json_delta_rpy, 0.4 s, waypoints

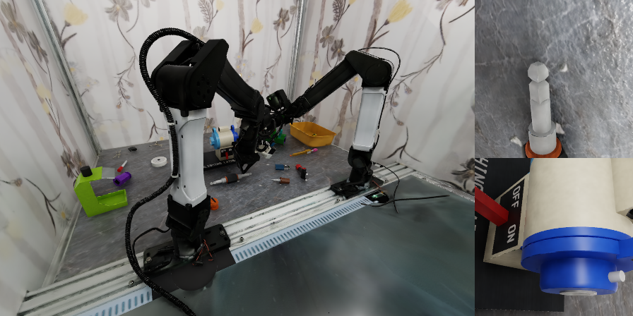R 364 -41 116, 46 72 -52, 73 3 69, 66. L 202 62 62, 23 3 -97, -97 5 -23, 29. Camera -328 326 430, 80 -37 -48, -42 -91 0

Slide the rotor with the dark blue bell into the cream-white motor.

{"right": {"position": {"x": 22.3, "y": 20.9, "z": -2.2}, "rotation": {"roll": 1.0, "pitch": -2.0, "yaw": -1.7}, "grip": 0.69}, "left": {"position": {"x": 12.7, "y": -20.0, "z": -26.8}, "rotation": {"roll": -2.1, "pitch": -1.5, "yaw": 0.7}}}
